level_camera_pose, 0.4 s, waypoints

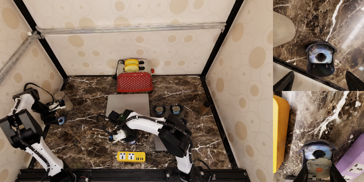R -63 844 308, 2 100 3, -31 -2 95, 36. L -553 823 439, 16 98 8, 49 -1 -87, 92. Camera 903, -3 79 61, 100 3 0
R484711327502600503469498595036 L362706360516598508549499413092

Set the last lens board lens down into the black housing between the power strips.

R484714327502600503469498595026
